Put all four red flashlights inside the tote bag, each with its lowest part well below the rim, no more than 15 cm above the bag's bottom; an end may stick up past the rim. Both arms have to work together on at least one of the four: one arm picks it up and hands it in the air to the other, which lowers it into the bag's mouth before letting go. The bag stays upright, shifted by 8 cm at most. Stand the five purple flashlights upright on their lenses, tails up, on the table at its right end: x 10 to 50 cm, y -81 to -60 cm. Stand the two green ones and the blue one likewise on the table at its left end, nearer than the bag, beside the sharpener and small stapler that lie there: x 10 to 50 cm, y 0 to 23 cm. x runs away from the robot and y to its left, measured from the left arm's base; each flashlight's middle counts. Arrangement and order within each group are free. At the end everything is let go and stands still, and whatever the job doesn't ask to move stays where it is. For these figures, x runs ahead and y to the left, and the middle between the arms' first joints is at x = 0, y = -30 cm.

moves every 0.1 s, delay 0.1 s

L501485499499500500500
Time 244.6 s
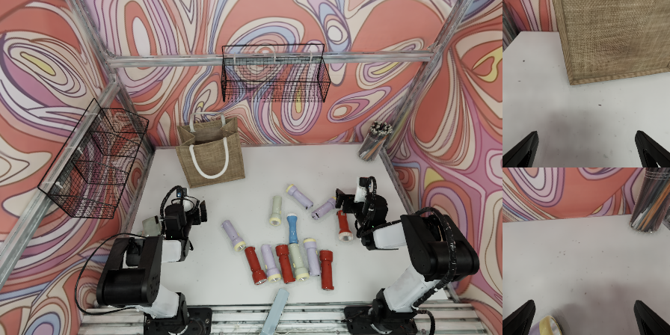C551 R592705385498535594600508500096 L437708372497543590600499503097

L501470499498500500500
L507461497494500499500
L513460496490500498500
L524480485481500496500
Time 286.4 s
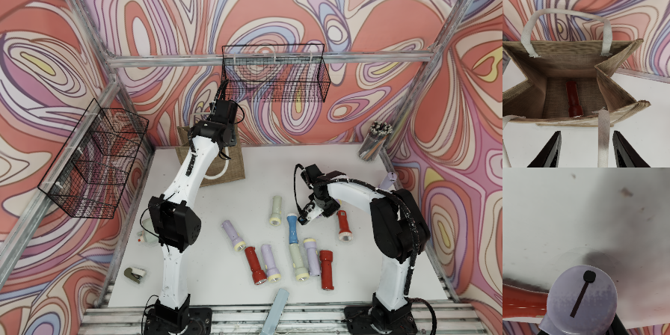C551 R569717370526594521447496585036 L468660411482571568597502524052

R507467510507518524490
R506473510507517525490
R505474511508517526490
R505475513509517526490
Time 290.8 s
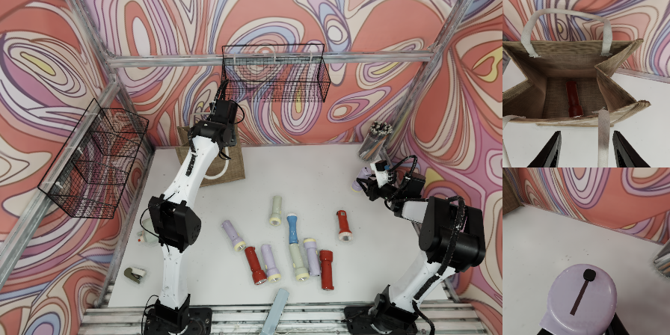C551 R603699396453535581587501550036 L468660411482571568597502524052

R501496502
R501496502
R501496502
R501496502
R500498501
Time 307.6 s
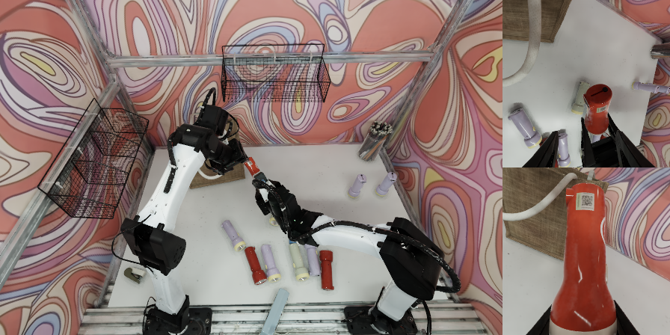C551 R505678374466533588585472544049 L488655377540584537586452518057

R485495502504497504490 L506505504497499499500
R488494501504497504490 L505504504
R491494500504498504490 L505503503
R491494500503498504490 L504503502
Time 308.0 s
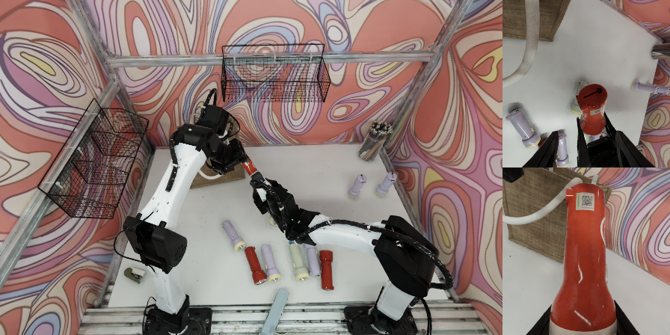C551 R503678375464531588584471545049 L488656378540584536585452519057

R492496499502499504490 L504502502
R493497499502499503490 L504502502
R493497499502499503490 L504502501
R495497499 L503502499
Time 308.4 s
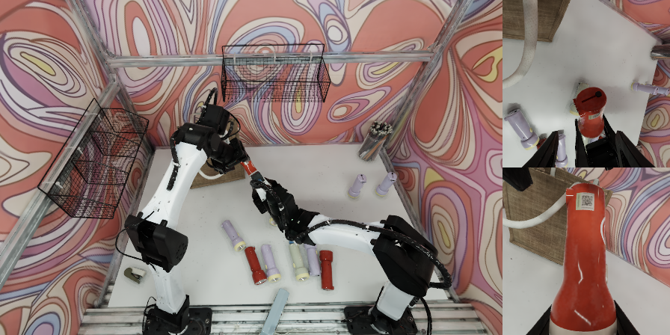C551 R502677375463529588584471545049 L489657379540584536585451520057

R496497499 L502501498
R499498499
R500500499
hold
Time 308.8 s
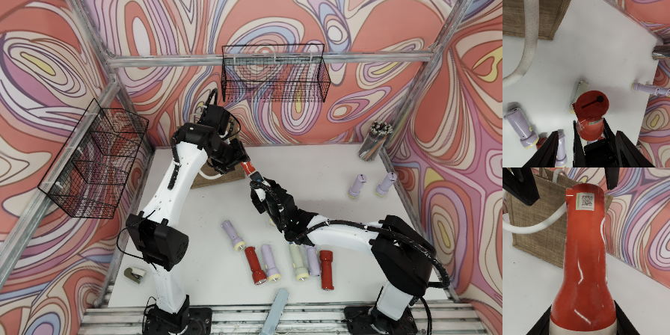C551 R501676375462527588585472545049 L489657378540585535585451521057

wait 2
L508509504
L515518508501500500500
L518526512
L516532514
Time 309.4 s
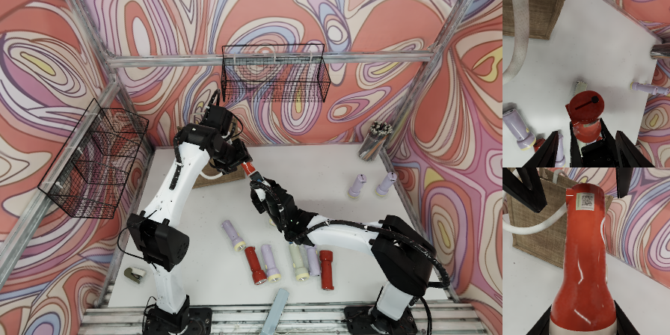C551 R501676375462527588585472545049 L492659378541584534585451520057

L509525515
L505517513
L501509510503498500500
L500507507
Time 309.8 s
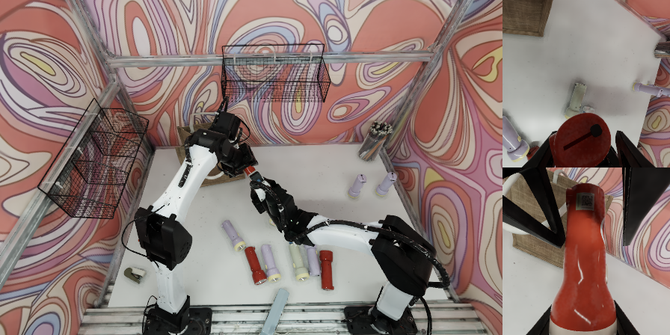C551 R501676375462527588585472545049 L495665381542584534584450520057

L499506504
L499504503
L498504502
L498504502
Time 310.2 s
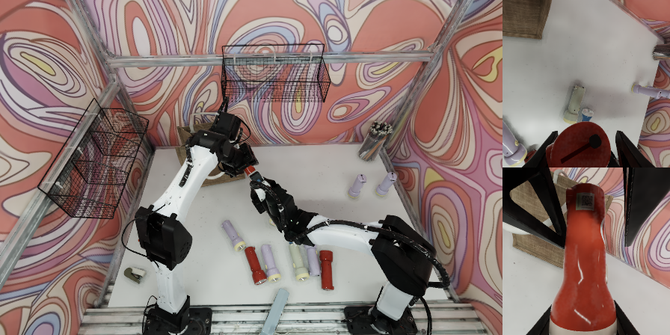C551 R501676375462527588585472545049 L496666382542584535584450520057

L498502501501500502460
L499498501501500501460
L499498500501500500462
L498498500501502501466
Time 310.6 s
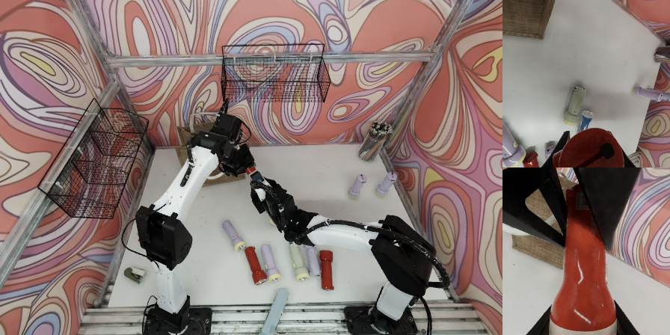C551 R501676375462527589585473545049 L496667382541584535584450522035

L498499500501502502467
L498499500501502502467
R500502500500500498519 L498498500501502502490
R500502500500500498519 L498498500
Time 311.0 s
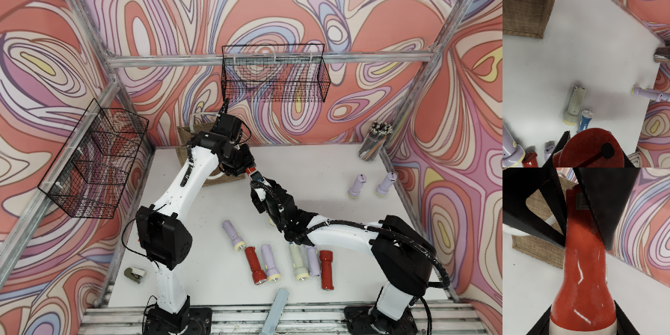C551 R501676375462527589586474545049 L496667382541584535583450522034

R500502500500500498517 L498499500
L501497500
L502497501500498497490
L503497501500498497490
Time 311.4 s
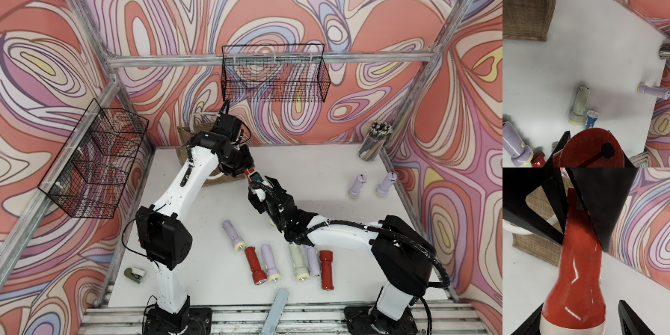C551 R501676375462527588584472545066 L495667382539585535586453518034

R506498487498501501500 L503498501499498497490
R512494474 L502499501500498498490
R515494461493502500500 L497488498
R516491457489505500500 L493478494
